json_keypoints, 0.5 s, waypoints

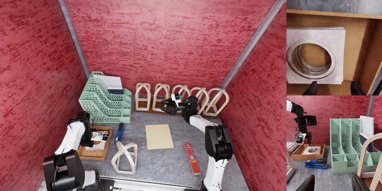R 442 -53 247, -1 100 1, 100 1 1, 50. L 211 385 94, 1 0 -100, -100 -9 -1, 45. Camera -78 53 872, 69 4 -72, 9 -100 3
{"right": {"points": [443.0, -173.0, 246.3, 406.4, -53.5, 247.3, 476.7, -52.7, 247.6]}, "left": {"points": [209.8, 385.1, 214.3, 178.6, 382.3, 94.1, 243.1, 388.3, 94.6]}}

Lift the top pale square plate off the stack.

{"right": {"points": [443.0, -173.0, 246.2, 406.4, -53.5, 247.2, 476.8, -52.7, 247.4]}, "left": {"points": [206.6, 382.6, 184.3, 174.3, 379.2, 64.3, 239.1, 385.4, 64.3]}}
